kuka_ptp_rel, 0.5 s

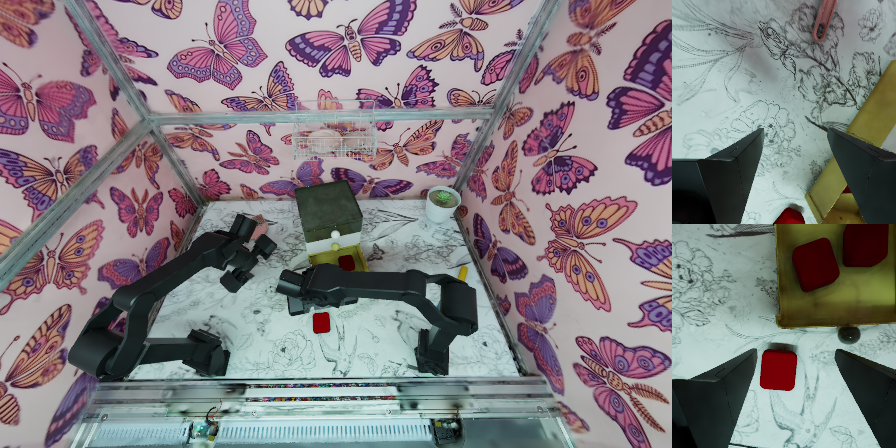R joints 72 97 70 -55 17 61, 148 -6 101, 31 4 -95, 18 -98 2, 70. L joints -21 75 51 -47 0 -69, 258 205 106, 30 -12 -95, 70 -65 30, 59. Camera -133 -50 799, 63 0 -77, -1 -100 -1

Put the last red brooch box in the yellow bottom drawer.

R: PTP_REL {A1 8.51, A2 2.64, A3 -1.17, A4 0.28, A5 2.50, A6 12.25}
R: GRIP(70.8)
L: GRIP(60.0)
